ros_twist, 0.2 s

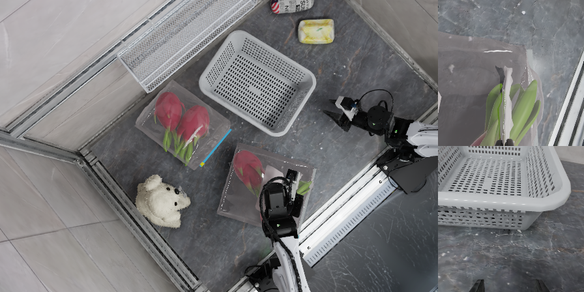R 292 -193 91, 86 28 -42, 32 -95 4, 39. L 160 102 104, 2 -63 -78, -82 -46 35, 2. Camera 305 304 1351, 11 -9 -99, -65 -76 0

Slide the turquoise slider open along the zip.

right_twist: {linear: {x: -0.099, y: 0.080, z: -0.022}, angular: {x: -0.09, y: 0.15, z: 0.19}}
right_gripper: {position: 0.038}
left_twist: {linear: {x: 0.006, y: -0.053, z: -0.001}, angular: {x: -0.01, y: -0.01, z: 0.39}}
left_gripper: {position: 0.000}
